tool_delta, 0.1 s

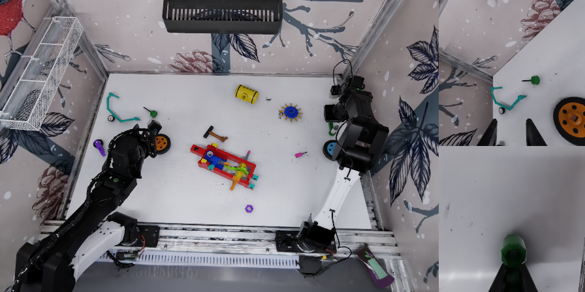R 465 889 582, 7 95 29, 100 -6 -4, 14. L -276 716 429, -9 31 95, 69 70 -17, 28. Camera 908, -1 89 45, 100 1 0

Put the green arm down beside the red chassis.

R496476437503503487486 L500500500500500500500
